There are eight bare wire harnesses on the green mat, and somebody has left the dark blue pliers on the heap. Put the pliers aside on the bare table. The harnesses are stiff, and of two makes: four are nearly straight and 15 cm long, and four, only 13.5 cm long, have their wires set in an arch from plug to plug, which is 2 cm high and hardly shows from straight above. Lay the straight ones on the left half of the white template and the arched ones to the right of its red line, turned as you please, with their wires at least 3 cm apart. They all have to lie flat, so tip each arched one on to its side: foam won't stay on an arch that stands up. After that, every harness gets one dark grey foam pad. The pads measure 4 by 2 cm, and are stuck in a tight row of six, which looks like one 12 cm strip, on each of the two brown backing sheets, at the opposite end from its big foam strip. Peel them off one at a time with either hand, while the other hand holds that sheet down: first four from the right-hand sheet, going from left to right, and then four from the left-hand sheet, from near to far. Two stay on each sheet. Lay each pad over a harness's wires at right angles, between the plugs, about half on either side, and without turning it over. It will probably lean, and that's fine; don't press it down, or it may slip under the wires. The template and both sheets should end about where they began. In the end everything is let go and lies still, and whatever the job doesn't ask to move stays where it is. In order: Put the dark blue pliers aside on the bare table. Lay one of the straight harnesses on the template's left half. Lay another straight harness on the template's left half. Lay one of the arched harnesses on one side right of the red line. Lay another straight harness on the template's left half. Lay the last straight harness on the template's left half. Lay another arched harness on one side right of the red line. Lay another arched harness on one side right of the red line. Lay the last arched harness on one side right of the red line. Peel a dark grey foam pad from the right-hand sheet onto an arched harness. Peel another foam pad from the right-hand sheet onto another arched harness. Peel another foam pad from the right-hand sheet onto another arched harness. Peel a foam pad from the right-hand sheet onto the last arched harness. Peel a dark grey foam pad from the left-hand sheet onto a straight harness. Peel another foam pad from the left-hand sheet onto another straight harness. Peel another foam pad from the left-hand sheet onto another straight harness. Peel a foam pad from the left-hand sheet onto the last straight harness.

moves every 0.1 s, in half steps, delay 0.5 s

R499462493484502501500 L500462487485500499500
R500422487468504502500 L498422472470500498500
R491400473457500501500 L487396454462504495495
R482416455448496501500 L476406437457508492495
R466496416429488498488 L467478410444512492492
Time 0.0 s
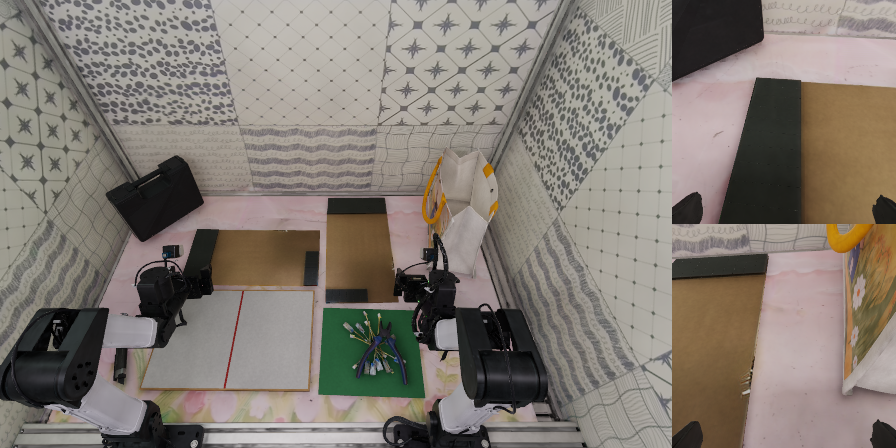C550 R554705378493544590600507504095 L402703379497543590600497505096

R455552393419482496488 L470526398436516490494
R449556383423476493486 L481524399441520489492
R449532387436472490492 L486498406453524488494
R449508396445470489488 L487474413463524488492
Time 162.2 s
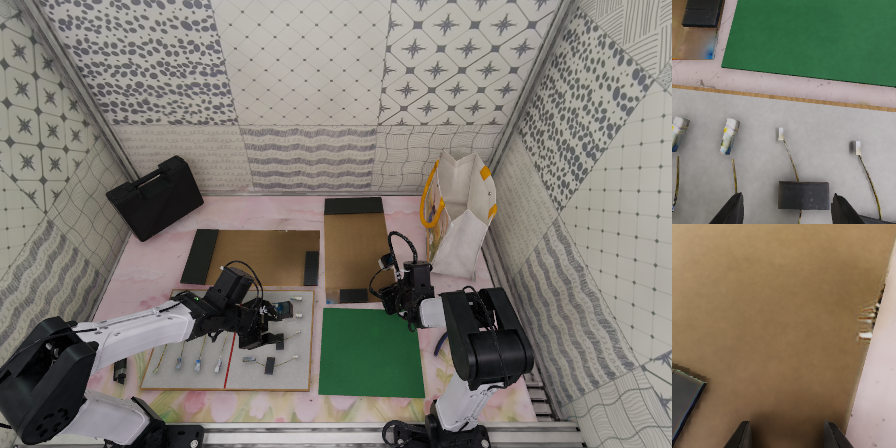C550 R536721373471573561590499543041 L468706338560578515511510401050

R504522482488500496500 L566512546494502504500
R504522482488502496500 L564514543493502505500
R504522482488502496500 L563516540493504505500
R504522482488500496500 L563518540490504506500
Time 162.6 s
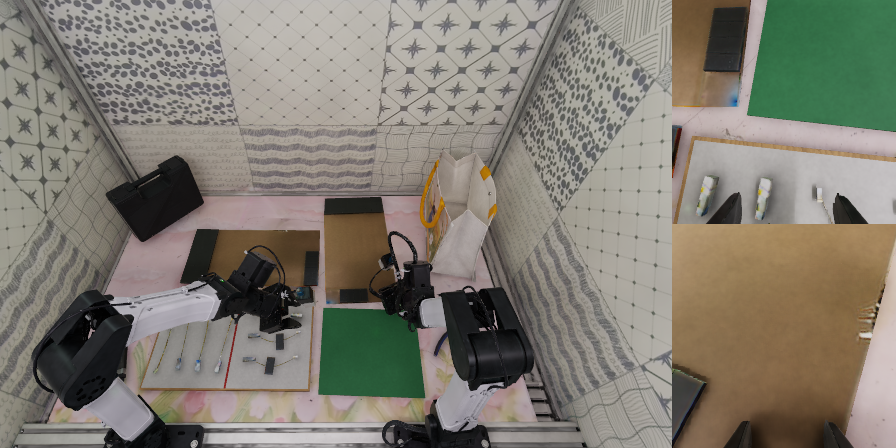C550 R536721373471573561590499543041 L480706349561578514509510401055

R504522482488500496500 L561522539490504506500
R504522482488500496500 L559530534489504508506
R504522482488500496500 L552536526487504509506
R504522482488502496500 L538536512487502509500
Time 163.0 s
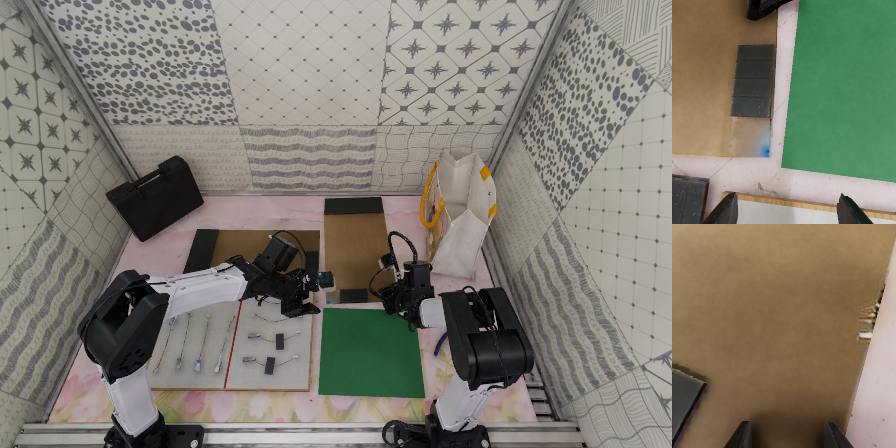C550 R536721373471573561590499543041 L489706357561578512507510401056

R504522482488502496500 L521542499487502509500
R504522482488502496500 L510548489487502509500
R504522482488500496500 L506540487489500508500
R504522482488500496500 L507540490490500506500
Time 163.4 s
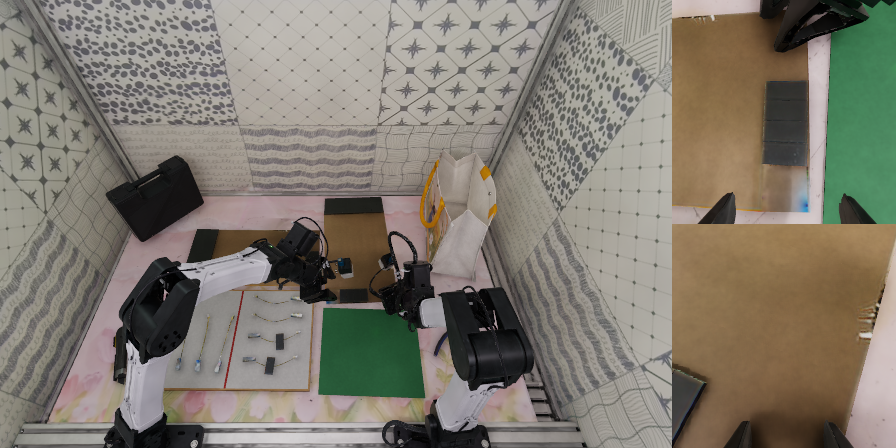C550 R536721373471573561590499543041 L501708367560579510505509401061

R504522482488500496500 L507536490491500504500
R504522482488500496500 L508532493493500505500
R504522482488502496500 L509532491493500505500
R504522482488500496500 L508530493493500505500
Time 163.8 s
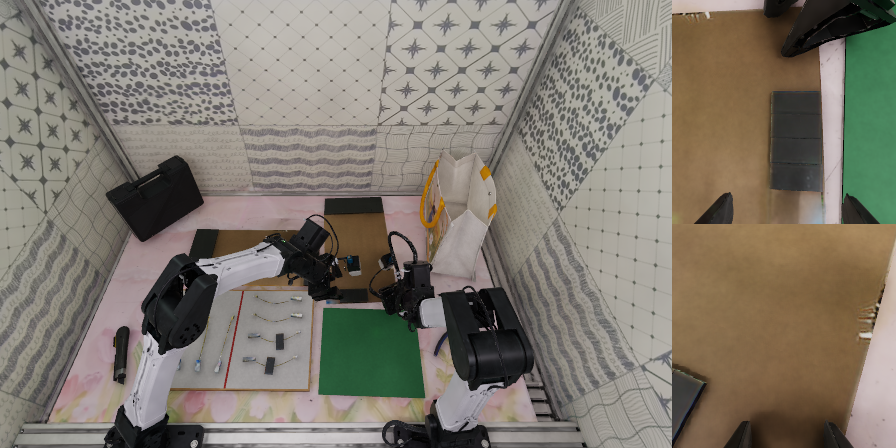C550 R536721373471573561590499543041 L503713369558581507504505400061

R504522482488500496500 L509530491494500504500
R504522482488500496500 L507532490494500504500
R504522482488500496500 L507532490493500505500
R504522482488500496500 L506534492494500504500
